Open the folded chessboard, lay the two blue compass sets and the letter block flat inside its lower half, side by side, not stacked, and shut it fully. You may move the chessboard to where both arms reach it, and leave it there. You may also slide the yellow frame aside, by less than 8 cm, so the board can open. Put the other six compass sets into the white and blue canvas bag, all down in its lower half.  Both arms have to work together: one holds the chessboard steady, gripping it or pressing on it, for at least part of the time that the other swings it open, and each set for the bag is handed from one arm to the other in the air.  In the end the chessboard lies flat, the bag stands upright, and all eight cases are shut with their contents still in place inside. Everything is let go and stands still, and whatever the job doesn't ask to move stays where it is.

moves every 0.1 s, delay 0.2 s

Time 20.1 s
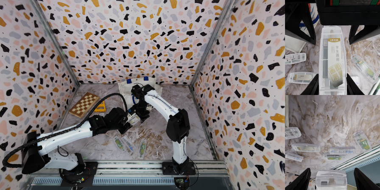C549 R495682352479597484565502424074 L483678342549575544565501424041

R499504500500500500479
R500503499500500499494
R501502500500500499494
R501501500500500499494 L501498501
R501501500500500499504 L501498501501500499523
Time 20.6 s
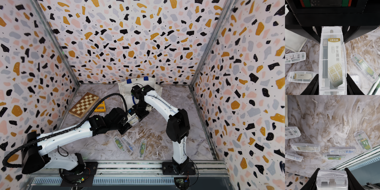C549 R495683352479596484565502424041 L482679342549576543565501424041

L501498501501500499523
L494500495500500500516
L486502489
R507499503499499500500 L472503480499501502500
R515497507498499499500 L459506473498502503500
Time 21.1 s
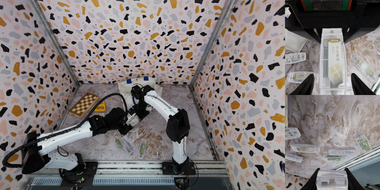C549 R495683352480597485565501424041 L482678341549575544565501424064

R525483508500514496500 L453509474497501504500
R533470508503528493500 L451511477496501504500
R533448513520510495500 L460515485495498503500
R530428517535485497500 L470517488493496503500
R523429521539458496500 L479524496488485504500
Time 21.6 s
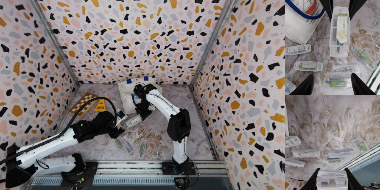C549 R502679354484598489555499416041 L467675335551573547567501426064

R519442522537440492500 L482529506484473504500
R514463522531432483500 L483536514481459505500
R510475523528428478500 L484536519480451505500
R508477524526428475500 L484531522485445504500
R506476525525427473500 L483529521490443504500
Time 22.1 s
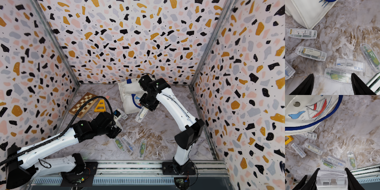C549 R509657360486597522593521468041 L463684338533582546586494450064

R505477526524428470500 L482529520495443505500
R504480527523428468500 L480530520499443506500
R503482529521429465500 L480529520505445507500
R502482531521430463500 L479527519509447507500
R501480535521431461500 L480525515512454508500
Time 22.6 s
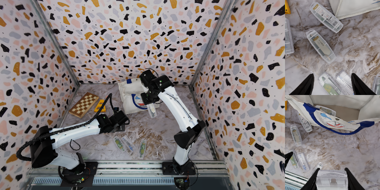C549 R511649366490592538584487552041 L462695348497587549599496513064

R500479536522432460500 L481522513513460508500
R495476544524433460500 L482518508511470509500
R490475550526435461500 L483515505509479509500
R479479566527445471500 L484509501505487509500
R471484579527455481500 L485506498502492509500
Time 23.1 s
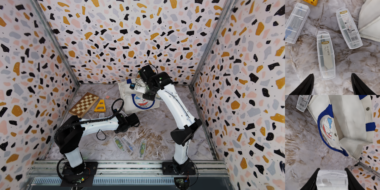C549 R510642376493585552506448585041 L462705355472580553584494554064

R462502590521468497500 L486503496500496509500
R455517595516477509500 L485503495499498509500
R458541586501498527500 L484504493498499510500
R463555577489517541500 L484504493498499510500
R476571559482522536500 L484504493498499510500
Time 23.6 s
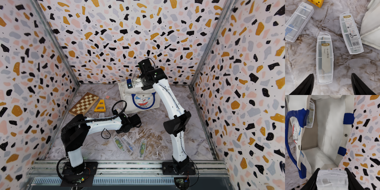C549 R500649405479577560473436572041 L462705356469578554580492559064

R486579545479521527500 L484504493497499510500
R494587526480511511500 L486504494497499509500
R499595513480503500500 L489503495498499507500
R504592506485494490500 L493501497499500504500
R508588503489489484500 L496500498
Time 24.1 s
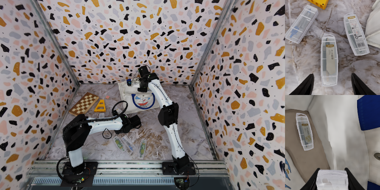C549 R497683418475587542504457590041 L459706354463577552580498560064

R511574502493487484500
R512561503495488485500
R509543505498491490500
R506531507500493493500
R504520507500495496500
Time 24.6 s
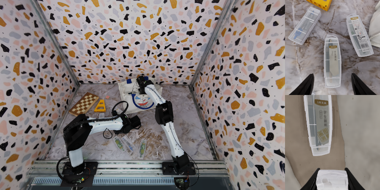C549 R501710417488596527487471595041 L458706354461576552580500560064

R502516506500497498500
R501515506 L502498501
R500512505 L502498501
R500510505 L502498501
R500509505 L502498501
